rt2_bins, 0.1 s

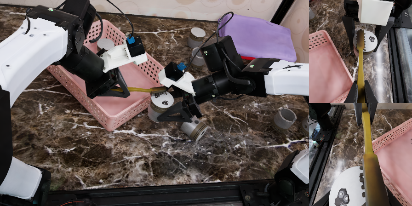R 195 8 136, -2 81 -58, 100 1 -1, 55. L 199 105 189, 1 -74 -68, -99 -9 8, 10. Camera -251 195 703, 61 -23 -76, -13 -97 19

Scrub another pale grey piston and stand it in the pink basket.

0 128 128 128 128 128 128 214 128 128 128 128 128 128 255
